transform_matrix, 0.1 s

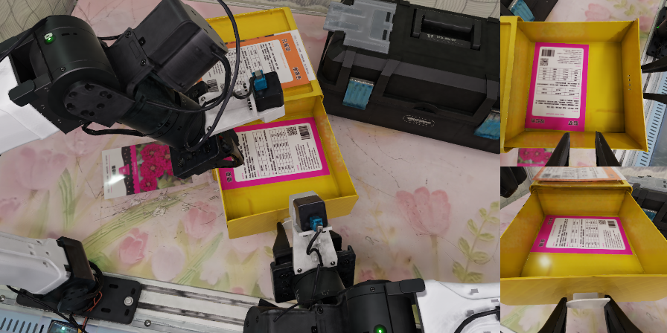R 102 -34 192, 84 32 -43, 36 -93 1, 38. L 164 65 269, 22 -51 -83, -93 -37 -2, 25. Camera -107 0 744, 47 7 -88, 16 -99 1
right matrix: 0.396 0.360 0.845 0.102 0.166 -0.933 0.320 -0.034 0.903 0.014 -0.429 0.192; gripper: 0.038
left matrix: 0.303 -0.927 0.220 0.164 -0.778 -0.374 -0.505 0.065 0.550 -0.018 -0.835 0.269; gripper: 0.025

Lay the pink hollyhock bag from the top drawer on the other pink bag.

right matrix: 0.396 0.360 0.845 0.102 0.167 -0.933 0.320 -0.034 0.903 0.014 -0.429 0.192; gripper: 0.027
left matrix: 0.303 -0.930 0.208 0.165 -0.768 -0.367 -0.525 0.055 0.564 -0.001 -0.826 0.264; gripper: 0.026
